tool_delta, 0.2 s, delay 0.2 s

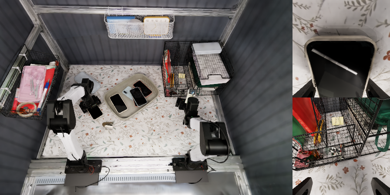R 283 914 517, 9 50 86, 99 7 -14, 89. L -345 973 473, 1 100 -1, 80 0 60, 75. Camera 992, 2 87 50, 100 -2 0

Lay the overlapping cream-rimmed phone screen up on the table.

R500500500 L502498500501501501459
